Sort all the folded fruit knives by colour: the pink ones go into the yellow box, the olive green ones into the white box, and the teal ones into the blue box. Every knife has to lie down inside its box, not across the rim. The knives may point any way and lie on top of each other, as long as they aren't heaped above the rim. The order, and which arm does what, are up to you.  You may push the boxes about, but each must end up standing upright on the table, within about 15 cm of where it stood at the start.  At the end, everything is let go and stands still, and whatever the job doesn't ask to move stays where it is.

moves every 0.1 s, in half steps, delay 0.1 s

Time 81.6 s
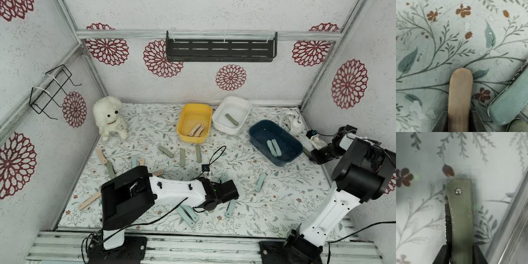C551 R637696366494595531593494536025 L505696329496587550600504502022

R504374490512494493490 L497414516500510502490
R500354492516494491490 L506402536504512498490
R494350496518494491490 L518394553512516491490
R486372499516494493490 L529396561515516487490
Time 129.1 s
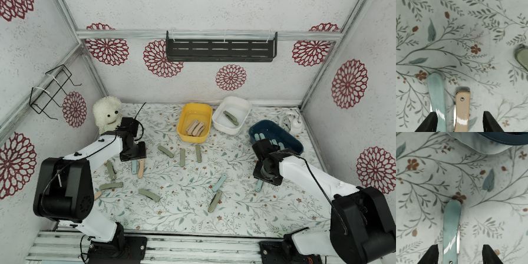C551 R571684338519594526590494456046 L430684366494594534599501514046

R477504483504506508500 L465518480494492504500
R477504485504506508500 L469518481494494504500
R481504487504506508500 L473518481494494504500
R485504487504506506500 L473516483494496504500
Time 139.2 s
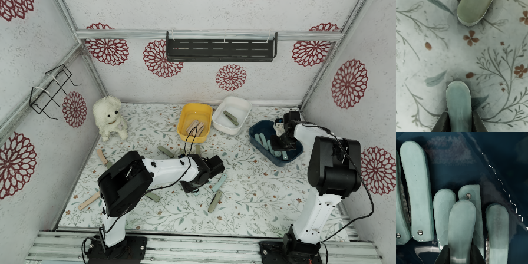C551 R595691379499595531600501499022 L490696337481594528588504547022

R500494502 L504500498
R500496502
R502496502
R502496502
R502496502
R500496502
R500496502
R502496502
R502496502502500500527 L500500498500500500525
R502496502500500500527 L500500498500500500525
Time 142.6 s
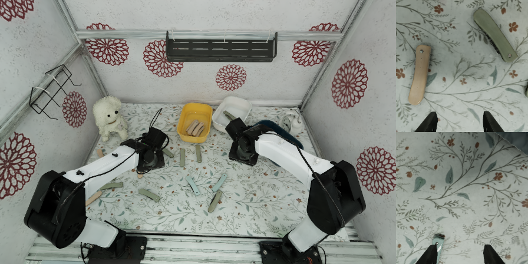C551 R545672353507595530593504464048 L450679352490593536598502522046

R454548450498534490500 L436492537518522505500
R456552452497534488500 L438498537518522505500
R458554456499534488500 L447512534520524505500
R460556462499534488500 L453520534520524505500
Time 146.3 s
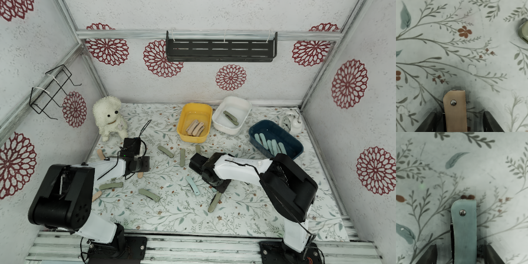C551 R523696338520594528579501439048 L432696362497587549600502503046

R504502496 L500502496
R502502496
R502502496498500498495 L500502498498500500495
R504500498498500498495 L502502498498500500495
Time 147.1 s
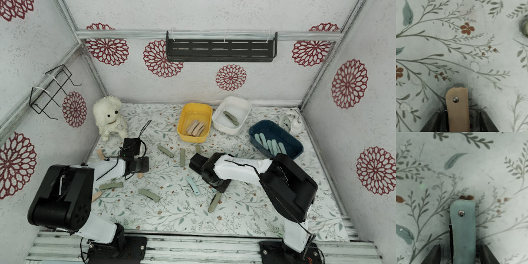C551 R523696338520594528579501439040 L432696361496587549600503503038

R500500498498500500495 L502500502500502500495
R500500498498500500495 L502500502500502500495
R498500498498500500495 L502500504500502500495
R498500500498500500495 L502500504500500500495
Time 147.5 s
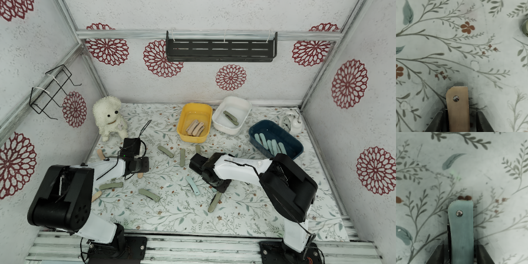C551 R523696338521594527579500439033 L432696361496587548600503503031

R498500500498500502495 L502500504502500500495
R496500500500500502495 L502500504502500500495
R494500500500498502495 L502500504502502500495
R494500500500500502495 L502500504502500500495
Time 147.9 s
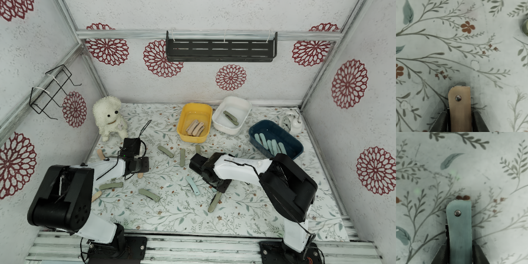C551 R524696338521594527579500439026 L432696361496588548600503503024

R496500502500500502495 L502500504502502500495
R496500502500500502495 L502500504502502500495
R496500502500500502495 L502500504502500500495
R496500502500500502495 L502500504502500500508
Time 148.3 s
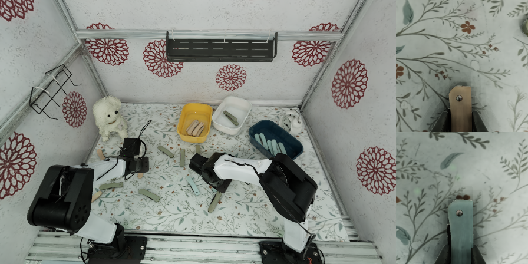C551 R524696337521594527579499439022 L432696361496588548600503503023

R496484500500500502479 L504484504502500500490
R496470500500500502479 L504466502
R500446504500496502480 L517444515504506502490
R503422516504492504490 L529422529506510504490
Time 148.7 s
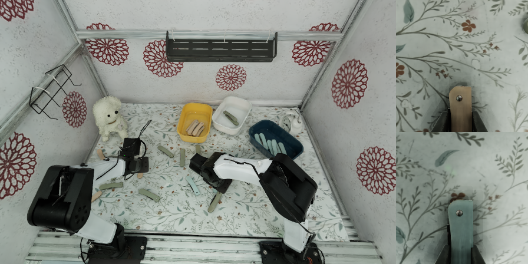C551 R524696336523594524579497439021 L431696360495588546600504503022

R513408529508486506490 L546410554514516505490
R526400541510484510490 L556398582524518505490
R538404550510482510490 L558402593528518507490
R542414554510480508490 L558414595526518507490
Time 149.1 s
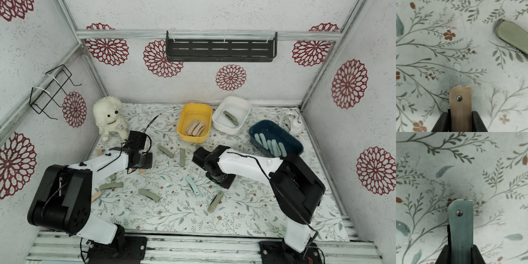C551 R528688338522595522582495443021 L437689363495589545600508496022

R543424558510478508490 L560424595526518509490
R543430558510476508490 L560424597526518509490
R543432562512476507490 L563422601528518507490
R543432564514476509490 L565420603528520507490
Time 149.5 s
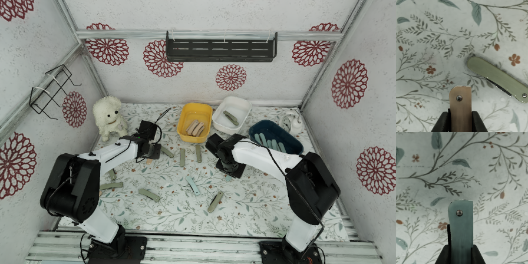C551 R537682344520596521585494448021 L446684373494587548598514487022

R543434566516474509490 L565420601528520507490
R545436568516474509490 L567420601528520507490
R543436572518474509490 L569422599528520507490
R541436576520474509490 L569424599528518507490
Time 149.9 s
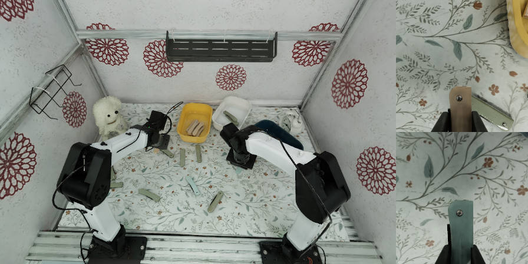C551 R548678351517597519589493455021 L454679385494585553595520478022

R543438576520474507490 L569424599528518507490
R544438578520474507490 L569424599528518507490
R546442578520474507490 L569424599528518507490
R548448578520474505490 L568426597528520507490
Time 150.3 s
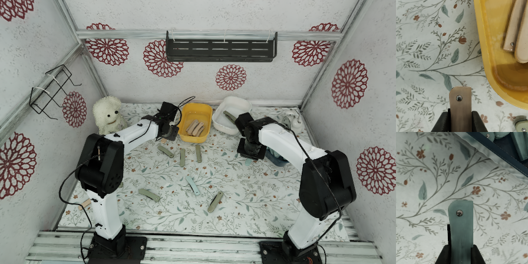C551 R557674358513597520593495463021 L463676397494582557592527471022

R549458576518474503490 L570428595528520507490
R550466578518474503490 L570430595526520507490
R550468582518474503490 L572434595526518507490
R552468584520476503490 L572436595526518509490
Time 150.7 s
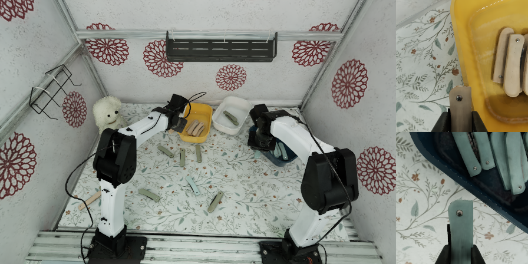C551 R567672366509597521596497471021 L472673409494578562587534464022

R552470586522476501490 L572444591526518509490
R552474584522476501490 L572450589526518509490
R552482584522474501490 L568462585526518509490
R552486584522476501490 L566470583526518509490
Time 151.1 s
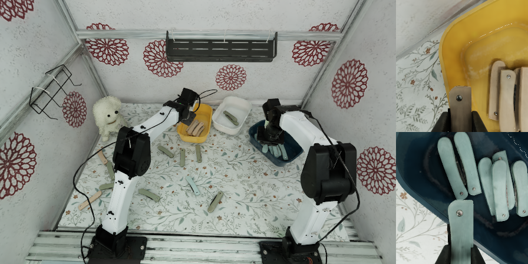C551 R577673373505598521598499479021 L482673421494575566581542459022

R548498580522476499490 L561486575524518509490
R544508578524476499490 L557498571524518509490
R533516571524476499490 L547506556524516507490
R525516565524478499490 L540504544524516505490
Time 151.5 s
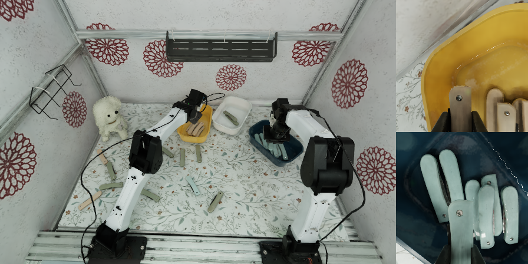C551 R585679379502598521599500487021 L489681430494572569573550454022

R517512557524482499490 L534490541526514503490
R510500548522486499490 L532466541530510497490
R506498542522490499490 L532466539528508495490
R506496540522492499490 L530470535526506493490
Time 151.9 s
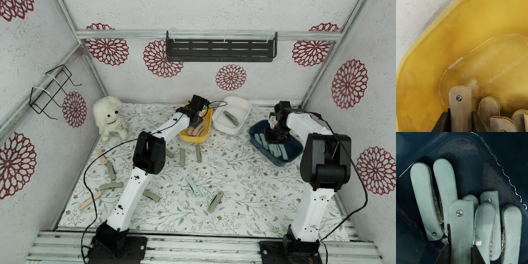C551 R587685383500597523600501495021 L490688432494571570567555450022

R506500536520494497490 L530468533526506491490
R508498536520496497490 L527472531526506491490
R508496536520496497490 L527470531524506491490
R508494536520496499490 L529464531524506491490
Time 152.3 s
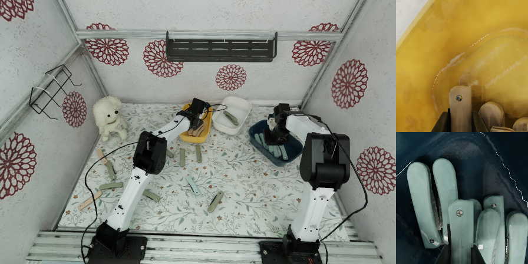C551 R587688383499597524600501497021 L490692433493569572565558451022

R508494536518496499490 L531468527520506489490
R508494536518496499490 L531474525520506489490
R508490534518498497490 L531474523518506489490
R508486534518498497490 L529474521518506489490
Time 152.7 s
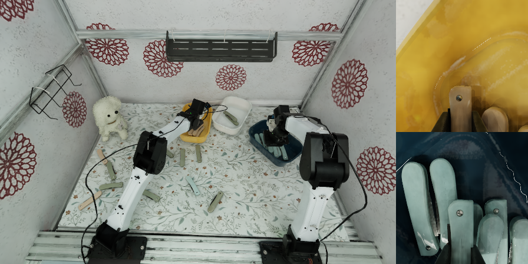C551 R588691383499597524600502498021 L490692434493567574565559452022

R508480534518498497490 L529472519516506489490
R506478534518498497490 L529472517514506489490
R507478532518498499490 L531472515512506489490
R505478532518498499490 L531472515512506489490
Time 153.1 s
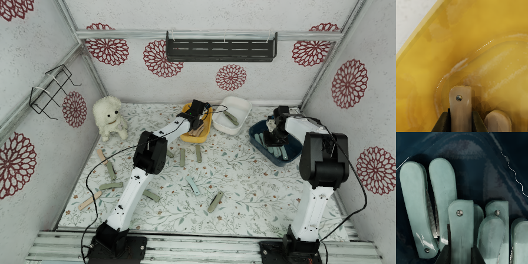C551 R588691384499597525600502499021 L490692434493565575565560454022

R505480528516500499490 L529472515512506489490
R503482520512500499490 L525472515512506491490
R501484514508500500490 L519474513510504494490
R500488506 L511480512508502496490
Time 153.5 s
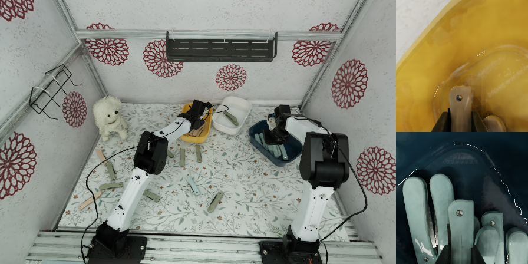C551 R588690387499595530600501499021 L493691435497564577565560453022

R500488502 L502484510506500498490
R500490502 L496486508
R500490500 L494490506
R500490500 L494492504
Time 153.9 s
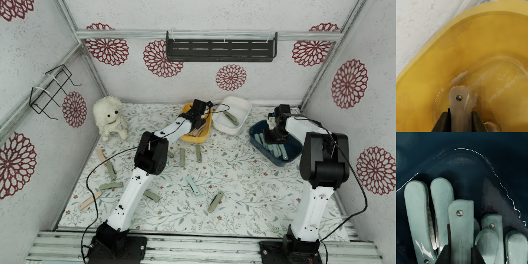C551 R588690387499595531600501499021 L495690436499562578566560454022

R500490500 L492494502
R500492500 L494496500
R500494500 L496498500
L496498498
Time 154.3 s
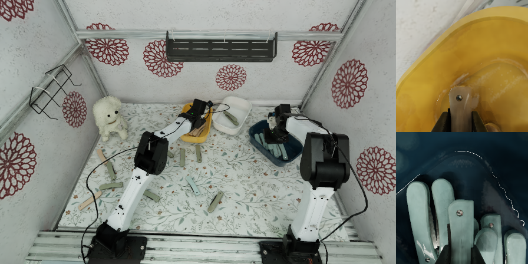C551 R588689388499595532600501499021 L495689436499562579566560454022

L496498498
hold
hold
hold
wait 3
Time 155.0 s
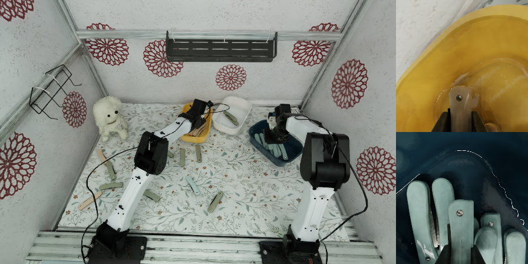C551 R588689387499595531600501499021 L495689436499562579565560454022

L498494500
L500492502
L500492502
R500498502500500500528 L500492502500500498525
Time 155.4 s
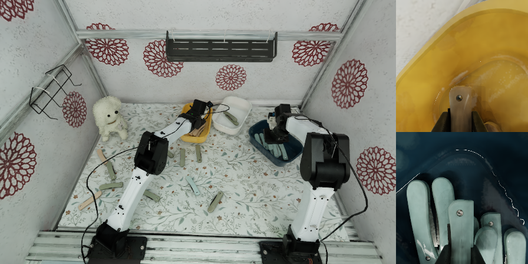C551 R588689387499595531600501499021 L495690436498562578565560454022

R500498502500500500528 L500492502500500498525
R500484500502500500523 L500476494500500498516
R500470496 L503474482
R493450488500498500500 L495452468492496494500
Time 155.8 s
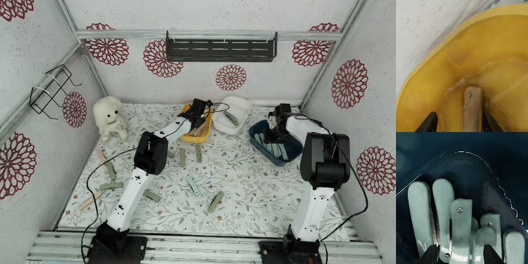C551 R588688387499595531600501499048 L494688436497561579566561456045

R487432485500494500500 L486430459491492488500
R473430475498492500500 L476416451491486482500
R462438466496488500500 L468418445489484478500
R450454458494488500500 L457436442487480477500
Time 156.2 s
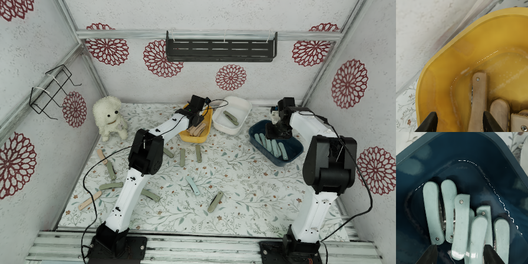C551 R588677386499594534600501500048 L491679431496564577569557456045

R438466455492486500500 L449458436485480477500
R432478453494486498500 L441478435483480479500
R432486451494486498500 L433486437483478479500
R432498449492488498500 L429486441485476477500
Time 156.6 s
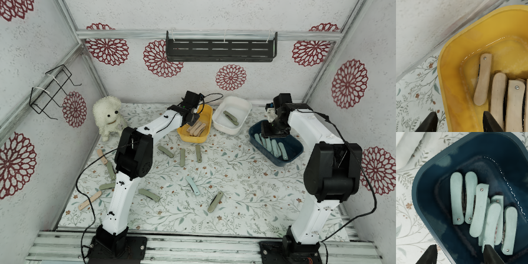C551 R579669381496594534600501508048 L484671421495568573577549460045

R434506449492490498500 L431484441485476477500
R436512449492492498500 L433486441487476477500
R436514449492494498500 L433488441487476479500
R438514453494494498500 L431496439487476479500
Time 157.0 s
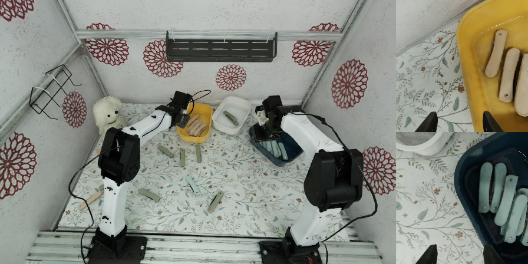C551 R567667375493594533599502516048 L472669412493573568586540467045

R438516455494494496500 L431498439485476479500
R440518455496494496500 L431502437485476481500
R440520457496494496500 L431502439485476481500
R442520457496496496500 L433506437485476481500
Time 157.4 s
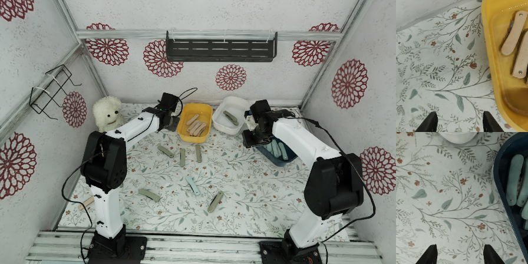C551 R555667368490595531597503522048 L461668403491577563592531476045

R440520461498496496500 L433508437487476481500
R440522463500496494500 L433510435485476481500
R440522463500496494500 L433512435485476483500
R442522467502496496500 L433512437485476483500
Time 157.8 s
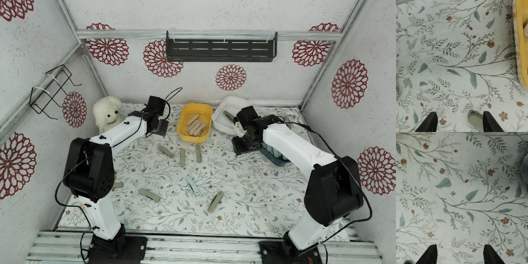C551 R546668362489595529596503527048 L451668396489580559596524485045

R442522467502496496500 L433514435485476483500
R444522466502496496500 L433518435485476483500
R443522469502496496500 L435518435485476485500
R443526469502496496500 L437520435485476485500
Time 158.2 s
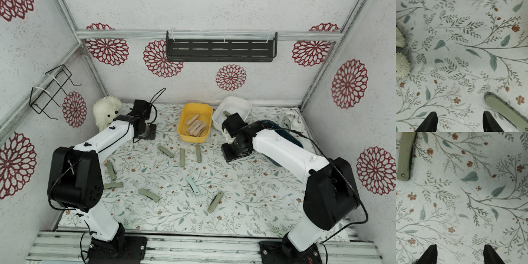C551 R533670355487595528594503533048 L437669386487584553599517497045

R443528469502496496500 L437522433485476485500
R443534469502496496500 L437524433485474485500
R443538469502496494500 L437524433483474485500
R443544469500496494500 L439526435485474485500
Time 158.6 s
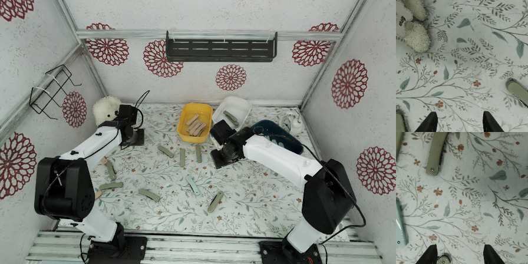C551 R523670349484595528592504539048 L426670377485587547599511510045

R443550471500496492500 L439530433485476487500
R445556472500496492500 L441534431483476487500
R445556472500496492500 L443534433485476487500
R445556474500496494500 L445540436485476487500
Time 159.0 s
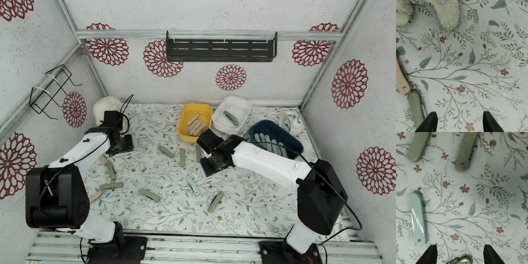C551 R512673343483595528590504544048 L414673369483590541597508523045

R443560475502496494500 L447544436485476487500
R445564476502496494500 L451552440487476487500
R445568478504494494500 L453556444487474487500
R465556490504498494500 L472540463492482490500
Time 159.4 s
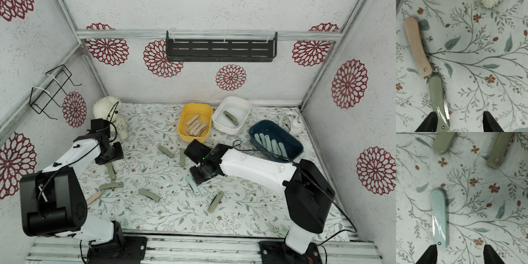C551 R502679338481595526587504549048 L404680359482593533593506536045

R476560495504500494500 L481540477496486492500
R482562497504502494500 L487546483496488492500
R484568495502500492500 L487556479494486492500
R492564492502500490500 L491548482494488492500
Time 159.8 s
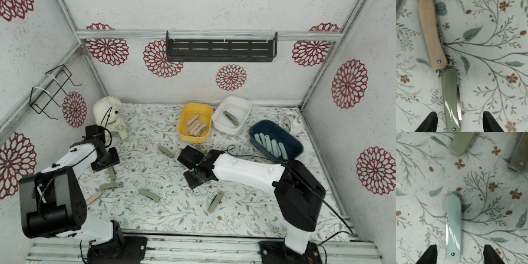C551 R497683336479594527586504551048 L400685356481593530590505542045

R498560496502502492500 L495546488496492492500
R504556498502502492500 L500542490496496494500
R504558498502502492500 L499544488496496494500
R504558498500502490500 L501544488494498494500
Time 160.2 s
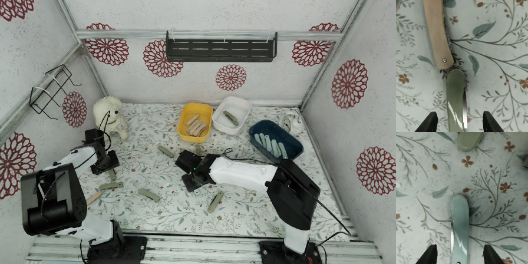C551 R495687335479594527586504552048 L398689355480593530589504545045

R504556496500502490500 L502542490494498494500
R506554496502502490500 L502540490494498494500
R506552496502502492500 L503540488494498494500
R508554496502502490500 L503538486494498494500
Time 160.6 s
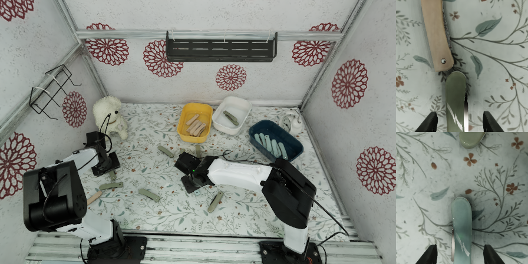C551 R494690335479594527585504552048 L398692355480593530589504546045

R508550498500502490500 L503532488494500494500
R510544498500502490500 L503526488494500494500
R510540496500502490500 L503524488494500494500
R510538496502502492500 L505524486492500492500
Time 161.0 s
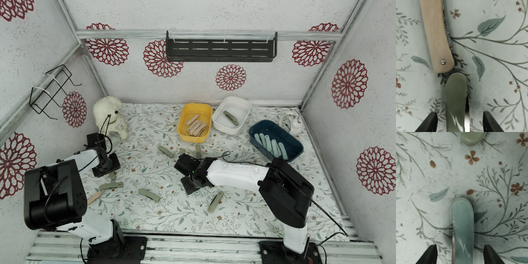C551 R494692335479594527586504552048 L398694355480593531589504546045

R510538496502502490500 L505524484492500492500
R512538495500502490500 L507524484492500492500
R510532496500502492500 L507520486492500494500
R510520498 L506512490494500496500
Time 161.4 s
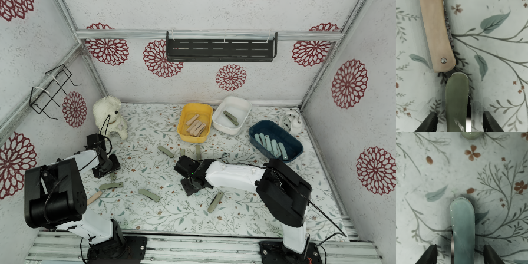C551 R495695335482595527586502551048 L398696354481594529588503547045

R504506500 L504506494
R502504502 L502502494
R504504500 L502502494
R504504500 L502502494
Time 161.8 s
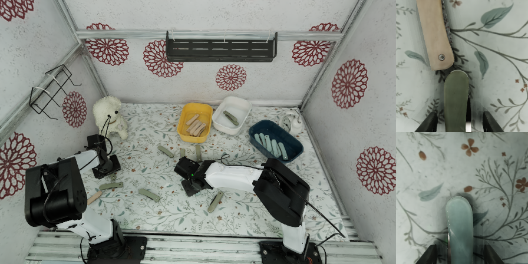C551 R495696335483595528586501551048 L398696354482594528589503546045

R504504498 L502502494
R504504498 L502502494
R504504498 L502502496
R504504498
R504504500
R504504498
R504504498
R504504498
R504504500
R504504498
R504502498500500498495 L500502498498500500495
R504502498500500498495 L500500498500500500495
R504502500500500498495 L500500500500500500495
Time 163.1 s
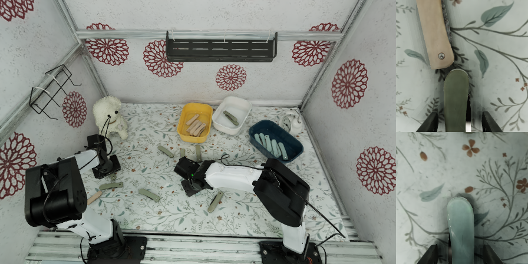C551 R495696335482594528586501551045 L398696354483594528589503546042

R506502500498500498495 L500500500500500500495
R506502500498500498495 L500500500500500500495
R506502498498500496495 L498500502500500500495
R506502498498500496495 L498500502502500502495
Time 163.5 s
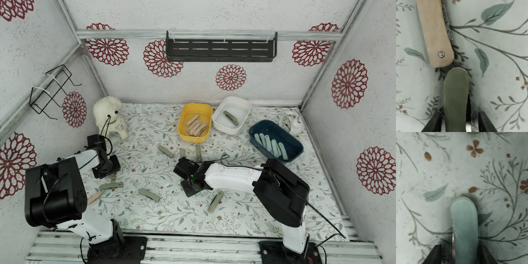C551 R494696334482594528586501551038 L398696353483595527589503546036

R506502498498500496495 L498500502502500502495
R504500498500500498495 L498500502502500502495
R504500500500500498495 L498502500500500500495
R504500500500500498495 L500502500500500500495
